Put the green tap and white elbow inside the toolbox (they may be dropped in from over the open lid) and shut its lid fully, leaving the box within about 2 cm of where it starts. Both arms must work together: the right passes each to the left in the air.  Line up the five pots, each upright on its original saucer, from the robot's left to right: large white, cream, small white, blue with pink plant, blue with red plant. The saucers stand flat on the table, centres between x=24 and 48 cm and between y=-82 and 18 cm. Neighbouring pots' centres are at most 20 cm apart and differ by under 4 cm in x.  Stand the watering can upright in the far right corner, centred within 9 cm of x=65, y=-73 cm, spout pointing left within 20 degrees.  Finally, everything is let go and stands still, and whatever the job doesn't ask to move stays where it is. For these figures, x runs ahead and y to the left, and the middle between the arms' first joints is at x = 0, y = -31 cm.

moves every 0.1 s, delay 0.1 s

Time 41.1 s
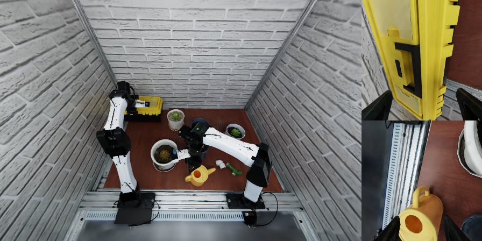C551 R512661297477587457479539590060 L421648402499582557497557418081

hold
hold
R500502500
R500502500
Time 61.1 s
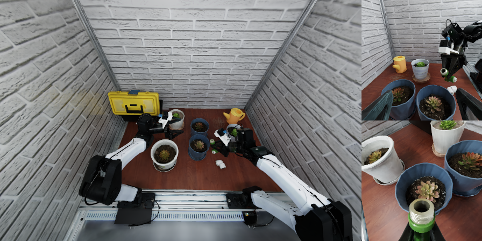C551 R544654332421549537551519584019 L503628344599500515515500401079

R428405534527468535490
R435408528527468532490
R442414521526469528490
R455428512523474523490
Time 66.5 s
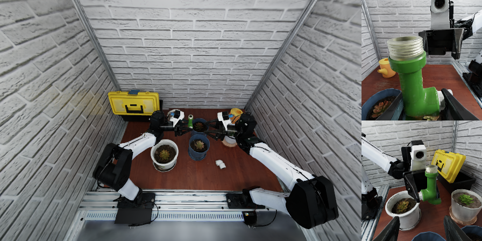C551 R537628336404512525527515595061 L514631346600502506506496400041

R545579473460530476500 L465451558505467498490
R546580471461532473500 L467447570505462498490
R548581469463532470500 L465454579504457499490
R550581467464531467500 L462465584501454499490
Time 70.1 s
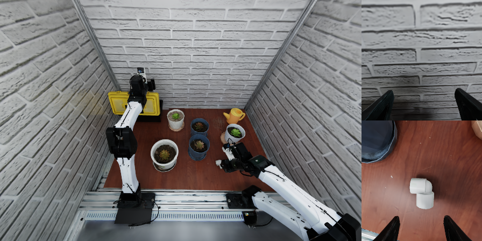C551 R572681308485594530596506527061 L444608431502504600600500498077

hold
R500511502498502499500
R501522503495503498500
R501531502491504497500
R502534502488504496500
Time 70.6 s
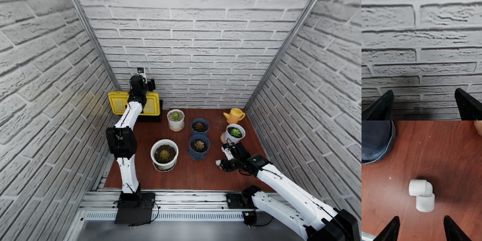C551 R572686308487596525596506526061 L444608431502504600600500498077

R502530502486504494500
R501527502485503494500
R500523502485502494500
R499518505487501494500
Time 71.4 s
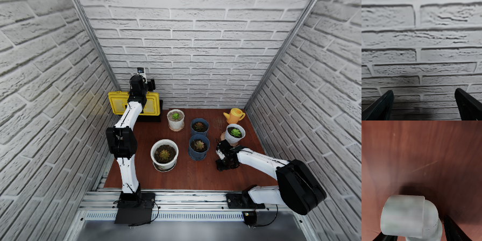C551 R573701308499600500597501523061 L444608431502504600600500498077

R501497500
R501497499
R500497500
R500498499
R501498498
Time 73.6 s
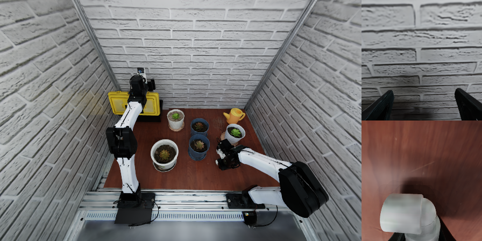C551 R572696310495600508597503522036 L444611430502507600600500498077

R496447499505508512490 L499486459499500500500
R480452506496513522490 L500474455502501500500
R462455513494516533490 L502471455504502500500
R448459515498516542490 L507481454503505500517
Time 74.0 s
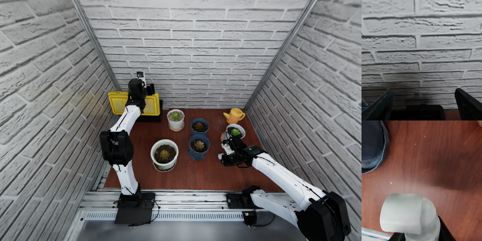C551 R569679314479596519597520511036 L444610419503511599600500497077

R439458518501516548490 L512490454503509500517
R434451525504513552490 L527501448505519500508
R430442532506510555490 L541505441507528499500
R429438534504504557490 L553506436510536499500
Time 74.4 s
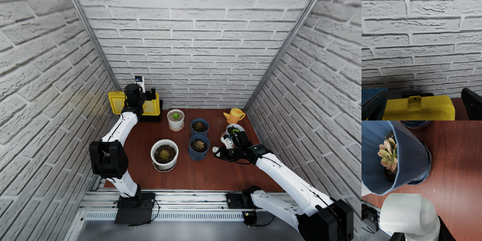C551 R553667319443578527580560497036 L450614404517511598599498484093

R428433534503498558490 L560502434512540499500
R427428534502490556490 L564501432512543499500
R426423531502483554490 L566502429510544499500
R432423527502479547490 L568503426509546499500
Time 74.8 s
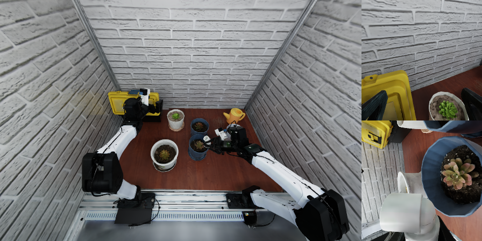C551 R533653330413541526541591491036 L466620386552506585585497448093

R439419523505476541490 L568506424508546499500
R452422517509478534490 L566510423506546500500
R463431509511480528490 L564513422505545500500
R479453499510485519490 L557512426504542500500
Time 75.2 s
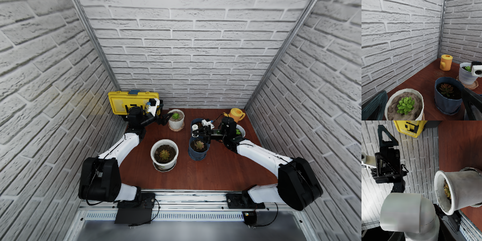C551 R516636339401508508508599492036 L490625363587502550550497413093

R488469495509490512490 L550512431504538500500
R494480494508494507490 L537509443504531500500
R496485495508496505490 L528509454503525500500
R496489497507497504490 L526508470502519500500
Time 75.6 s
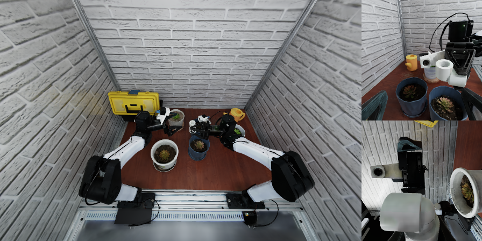C551 R515632339400503504503600493036 L502626349597500523523499403093

R496490497507497504490 L529509481501515500500
R496492498507498503490 L534508489500513500500
R497494500505498502490 L537502493501512500500
R499496501504499501490 L533496495502510499500
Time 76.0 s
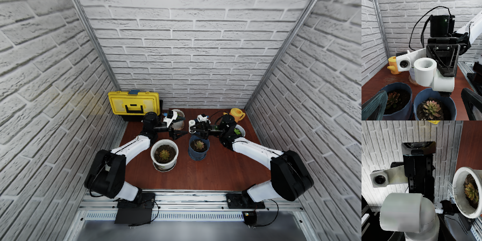C551 R514629338400500501500600498036 L514629345600500506506499400093

R500498501 L528496496502509500500
L516499497501506500500
L507501498500503500500
R501502501 L501503497
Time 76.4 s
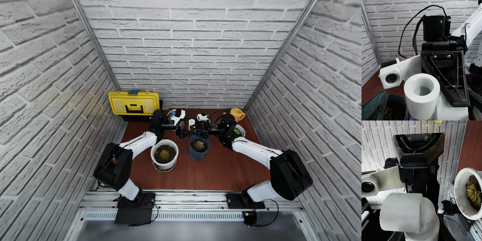C551 R514629338400499501499600500036 L520628345600499500500501400093

R501502501 L500503497
R501502501 L500503497
R500502501 L500503497
L500503497
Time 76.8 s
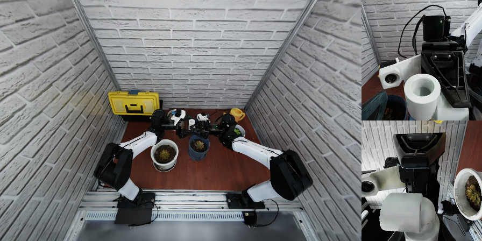C551 R514629338400499501499600501036 L520628344600499500500501400093

L500503497
L500503498
L500503498
L500503498
L500502499
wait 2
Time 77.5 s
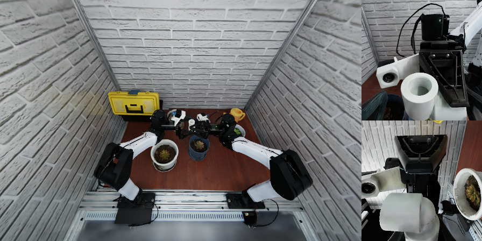C551 R514629338400500501500600500036 L520628344600500500500500400093

hold
hold
L500500500500500500460
L500500500500500500460
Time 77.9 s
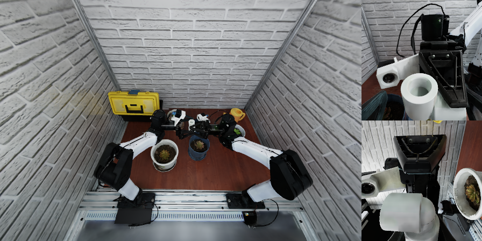C551 R514629338400500501500600500036 L520628344600500500500500400074

L500499500500500500460
R500499497 L499499503500498500460
R500499497 L499499503500498500460
R500499498 L499499503500498500460
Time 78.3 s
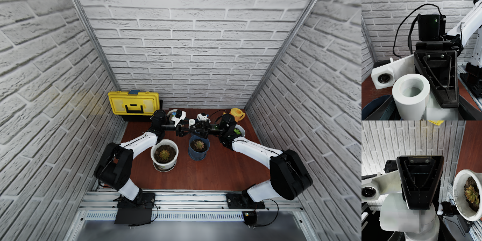C551 R514629339400500502500600500036 L520628343600500497497500400057

R500499497 L499499503
R500500497 L499499502
R500499498 L499499502
R500499498 L499499502
R500500498
R500500498
R500500498
R500500498
R500500498
R500500498
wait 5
R500500499500500500527
R500500499500500500527
R500500499500500500524
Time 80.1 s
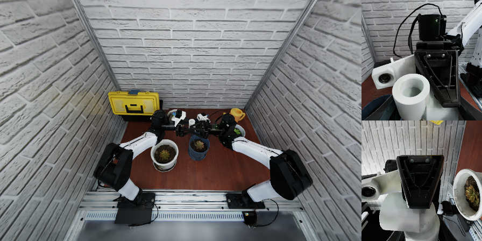C551 R514629337400500499500600500061 L520629344600500501501499400057

R500500503 L500499495501503500490
R500500505500504500500 L500498493502505500490
R500500505500504500500 L500498493502505500490
R515500505500508500500 L500498494502504499490
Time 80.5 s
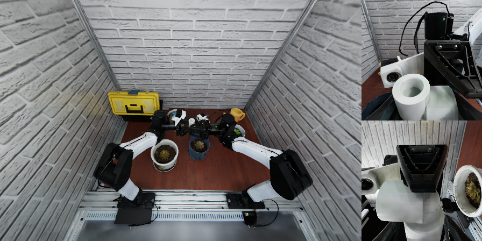C551 R514629337400500498500600500061 L520629345600501502502498400057

R531500505500511500500 L500497495502504499490
R543508500491517495472 L500497496502503499490
R549515499483521490472 L500498498
R537527494471521483485 L487496500501497500490
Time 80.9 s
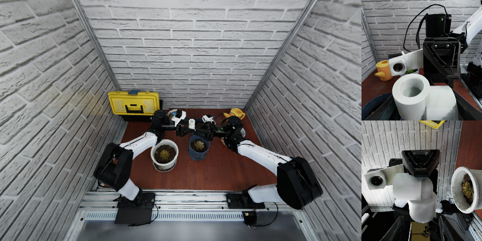C551 R525629335401502511502600496035 L520629343600500499499499400057

R525541492461520478500 L474495502501492500490
R518553493456522472500 L471474508501483499490
R517557492455524468500 L476454513501476499490
R517554488460525463500 L478455537499467499490
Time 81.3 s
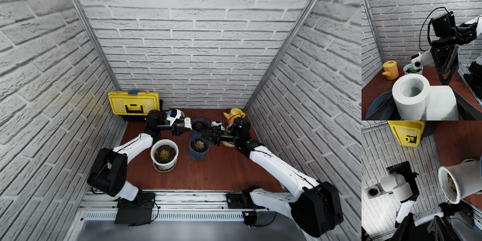C551 R530636333408529526517591461034 L512621344600499510510503401057

R521552484464526459500 L473467562497460500490
R524551484469526455500 L468489583494456500490
R528552484471525451500 L462505594491455500490
R531554485474523449500 L460513597491455500490
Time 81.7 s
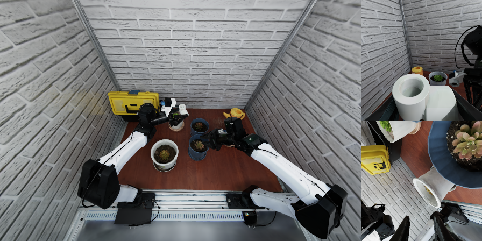C551 R531647328436571528540562433034 L504610364588496548548504412057

R535553485477522448500 L459512596492456500490
R536544485482519454500 L457506592494456500490
R535534487486516461500 L455500590495456500490
R530522491491512473500 L453498589496455500490
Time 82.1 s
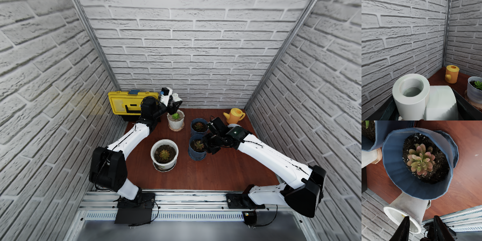C551 R535657325469593521549535420034 L496610387567499574575501433057

R524513494494509482500 L451499588495455500490
R518507496496507489500 L446503584494456500490
R513505497497505492500 L443505580493457500490
R510504498497504493500 L437509567493463500490
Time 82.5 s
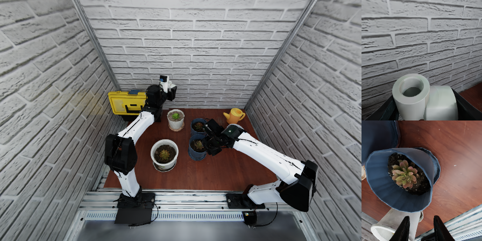C551 R539659324479596520548528417034 L484605413534499594594500466057

R509504498497503494500 L434511555493468500490
R507504498497502495500 L430516538493476501490
R505504498498501497500 L429516528494483501490
R503502498 L432517519495489500490
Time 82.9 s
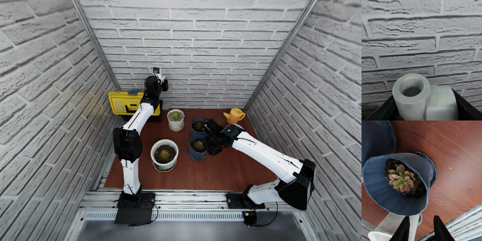C551 R540660323485597518547524415034 L464605427509501600600500491057

L437514515496494500490
L451513511497497500490
L465512510
L485512508
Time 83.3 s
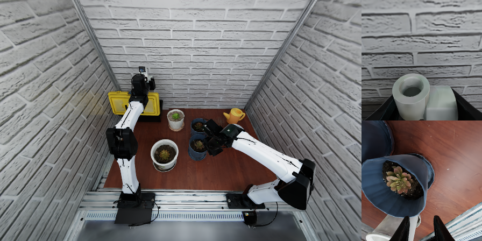C551 R541660323485597518547523415034 L443605430500503600600500500057

L496511508498502500490
L504511507498502500490
L504511507
L503511507498501500537
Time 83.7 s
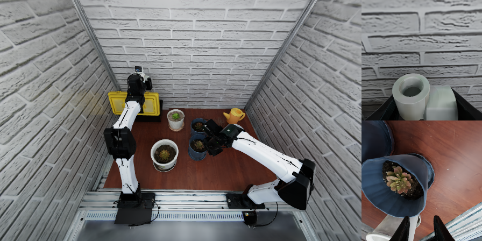C551 R541660323485597518547523415034 L442605430502503600600500498059

L502511507498500500537
L501511506498500500530
L501510504
L501508502
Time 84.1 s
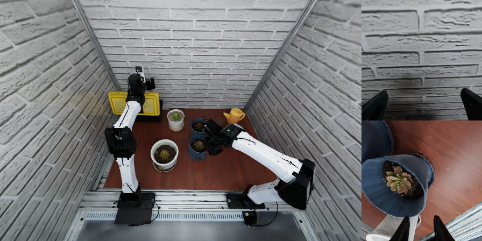C551 R541660323485597518547523415034 L442607431502504600600500498092

L501504501
hold
hold
hold
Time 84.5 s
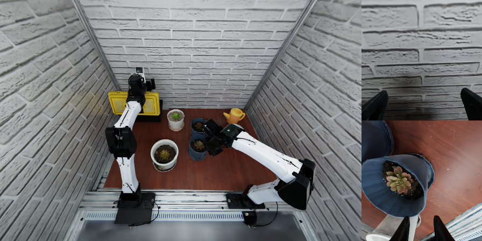C551 R541660323485597518547523415034 L442608431503505600600500497092

hold
hold
hold
R501510502497500498500 L499500489
R503520504494500495500 L499500479499500500500
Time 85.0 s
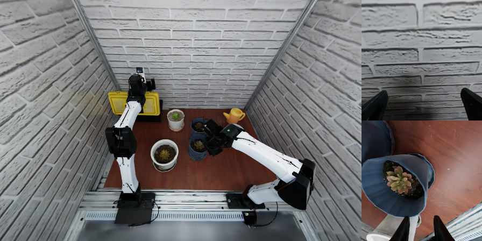C551 R541660323485597518547523415034 L442608431503505600600500497092

R503529504491500493500 L498500468498500500500
R503534504490500492500 L498484460
R503531502491500492500 L498469455504499500500
R502528501492499493500 L497464454506499500500
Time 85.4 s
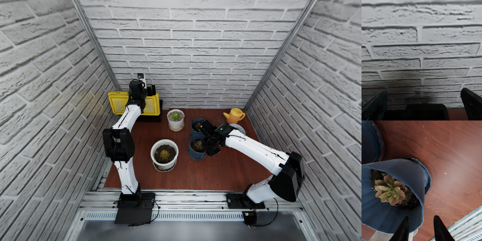C551 R541670324493599510548512413034 L442616423503514599600500497092

R502519500494499495500 L497470456506499500500
R502511500496499497500 L497479458504499500500
R502504500 L496486460
R503502500 L496487460502499500500
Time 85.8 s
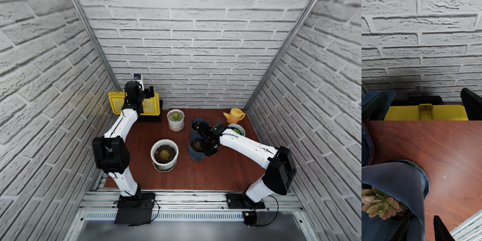C551 R540674325495600506549508413034 L442612411503513599600500497092

R503502500 L495488458502500500460
R503502499 L494487457503499500460
R502502499 L486504461504499501460
R501502499 L481521467505500501460
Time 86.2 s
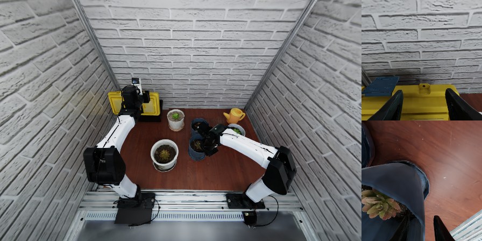C551 R541674325496600506549508413034 L442612399503514599600500497043

R501501498 L472539480499500501460
L469546491495500501476
L475533496494501501495
L482530499494502501500
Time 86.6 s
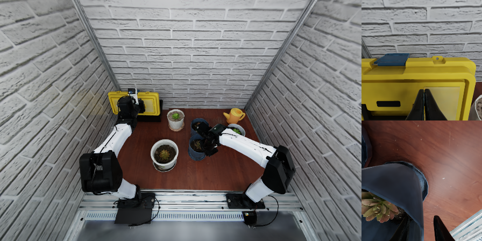C551 R541675324497600505549506413034 L432626395500521598600500500000

L491522498495503500500
L496516497496503500500
L499510496498502500500
L499508496
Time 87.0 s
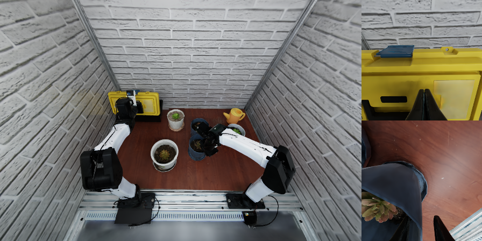C551 R541674324497600504549506413034 L431629396502523597600500498000

L498508496
L498508496
L498506496
L498502497
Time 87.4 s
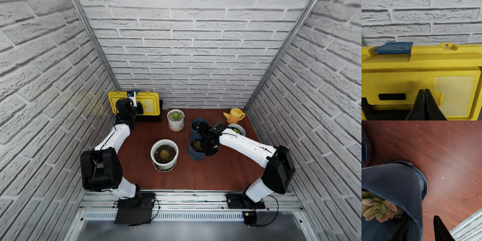C551 R541674324497600505549506413034 L430632395503526597600500497000

L499498498
L500495499
L500494499
L500494499
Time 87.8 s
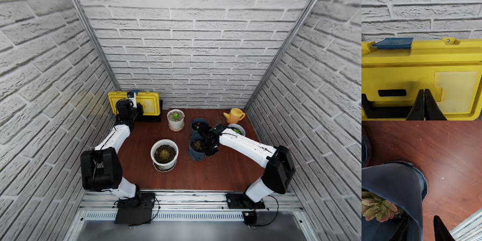C551 R541674324497600505549506413034 L430633395503526596600500497000

L500494499
L500495499
L500496499
L500496499
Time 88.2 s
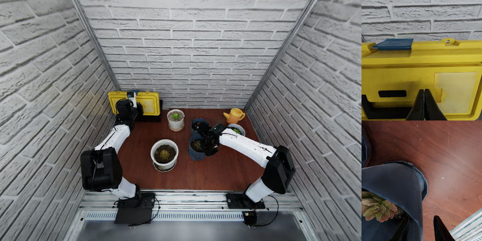C551 R541674324497600505549506413034 L430633395503525597600500497000

L500496499
L500497499
hold
hold
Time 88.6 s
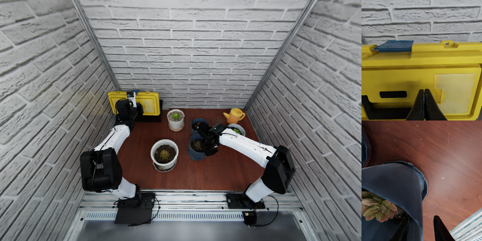C551 R541674324497600505549506413034 L430632395503525597600500497000

hold
hold
R500500501500500500466
R500500501500500500466
R500500500500500500487
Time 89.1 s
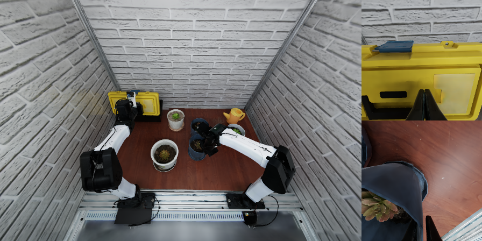C551 R541674325496600505549507413002 L430632395503525597600500497000

R501502498
R501502499
R501502499
R501502499
R501502499
R501502499
R501502499
R501502499
R501502499
R501502499
R501502499
R501502499
R501502499
R501502499
R501502499
R501502499
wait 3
R501500499 L500505512
R502498498 L500509523
R505498494 L501511533498500500500
R508498490 L501509539497500500500
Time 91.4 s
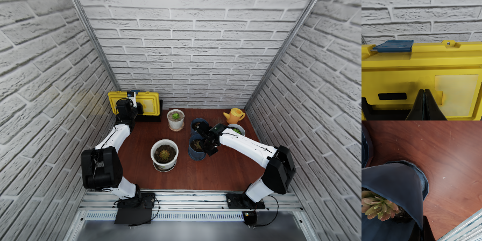C551 R541674325496600505549507413002 L430634399503526597600500497000

R510498487 L501505537496500500500
R512497485 L503504535494500500500
R511497486 L505510533492500500500
R508497490 L505517533490500500500
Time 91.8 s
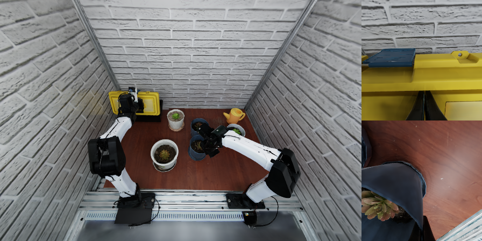C551 R543674323495600507550508414002 L429632410503527596600500497000

R504497495 L505525532488500500500
R501498498 L505530532486500501500
R500499499 L505538535484500501500
R500500500 L505545539482500501500
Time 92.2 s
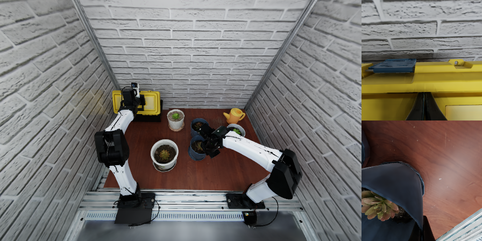C551 R543674322495600507550508414002 L429636421503535594600500497000

L505552535482500501500
L505558529481500501500
L505557519482500501500
L505551514485500501500
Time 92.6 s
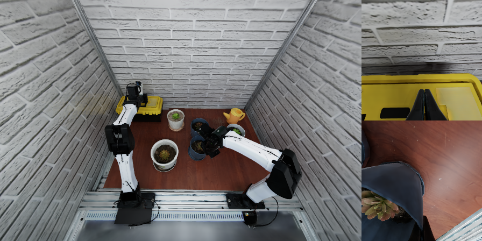C551 R543674322495600506550508414002 L430648432502547588600499498000

L505537506489501501500
L505525502492501501500
L505515501495501501500
L505510503497501501500
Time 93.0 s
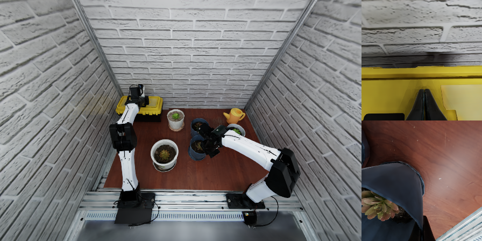C551 R543674323496600506550507414002 L430654433502553585600499498000

L505511503
L505512503
L504513502
L503511501
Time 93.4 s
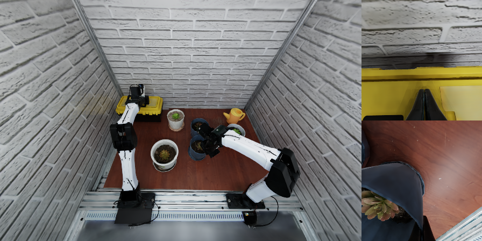C551 R543674323496600506550507414002 L431655433503554584600500497000

L501505501
hold
hold
hold
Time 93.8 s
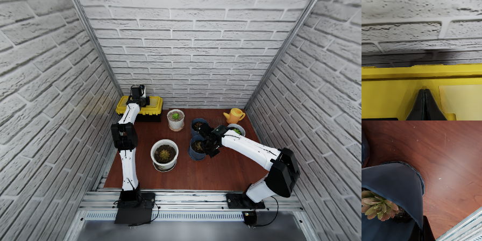C551 R543674323496600506550507414002 L431657434503555583600500497000

hold
R501501499500501500524 L500491500502500500500
R501501499500501500524 L500481499504500500500
R500486500505500504517 L502472496505500500540
R497468504512499509500 L503464492506501501540
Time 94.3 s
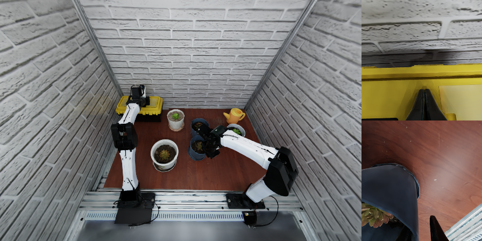C551 R544675321498600502549503413025 L431657434503555583600500497027

R514459513513497510511 L513466474502504501525
R533456521513495509511 L522467455498507501500
R553468530509492504506 L532471436493511501500
R561479533505488500500 L540475428491514501500
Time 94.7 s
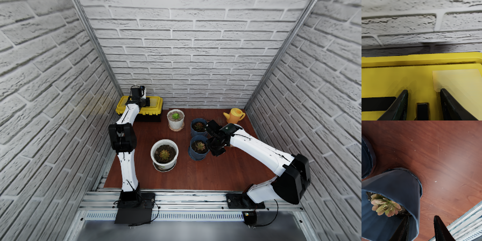C551 R558667326493599508546510412035 L436653421505561579600502492040

R563484534506485499500 L545484422488516500500
R562485537509482500500 L545493420486516500500
R562487538512481500500 L542498418485516501500
R562487540514480499500 L541500417485516501500
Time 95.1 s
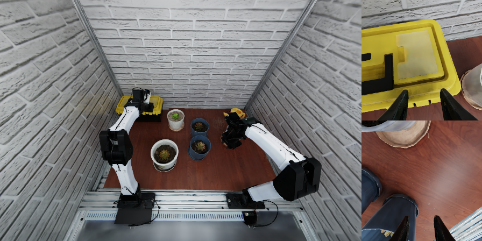C551 R579666333494600507549509413035 L448652400514571569598502479040

R563486543515480498500 L540501415485516502500
R563485547517480497500 L540501414486515503500
R558484546517481496500 L539502414486515504500
R552485544517481495500 L538503413486515505500
